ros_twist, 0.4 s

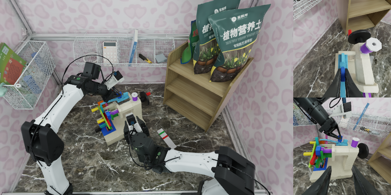R 283 14 231, 93 34 -14, 36 -93 11, 49. L 440 89 238, 35 -61 -71, -87 -50 0, 7. Camera -122 -55 879, 64 0 -77, -1 -100 -1

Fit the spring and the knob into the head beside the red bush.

right_twist: {linear: {x: 0.000, y: 0.000, z: 0.000}, angular: {x: 0.00, y: 0.00, z: 0.00}}
right_gripper: {position: 0.049}
left_twist: {linear: {x: -0.005, y: 0.000, z: -0.019}, angular: {x: 0.02, y: 0.03, z: 0.00}}
left_gripper: {position: 0.000}
